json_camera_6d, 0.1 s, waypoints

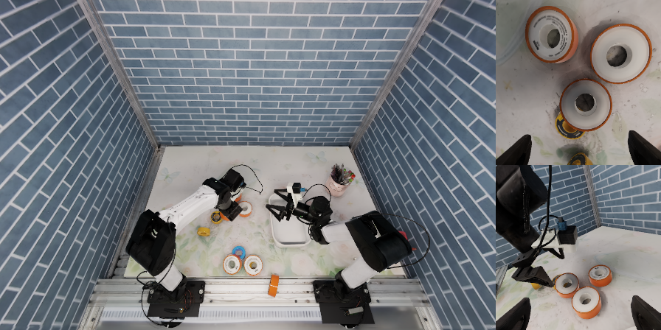R 103 139 840, -90 -33 28, 42 -50 76, 93. L -94 180 889, -1 39 92, 74 62 -25, 93. Camera 901, 1 -63 -78
{"right": {"position": [0.103, 0.139, 0.840], "rotation": [0.113, -0.797, -0.593, 0.418, -0.504, 0.756], "gripper": 0.093}, "left": {"position": [-0.094, 0.180, 0.889], "rotation": [0.667, -0.684, 0.295, 0.745, 0.617, -0.254], "gripper": 0.093}}

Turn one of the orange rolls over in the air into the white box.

{"right": {"position": [0.103, 0.139, 0.840], "rotation": [0.111, -0.799, -0.591, 0.422, -0.501, 0.756], "gripper": 0.093}, "left": {"position": [-0.092, 0.193, 0.913], "rotation": [0.667, -0.682, 0.299, 0.745, 0.618, -0.253], "gripper": 0.093}}
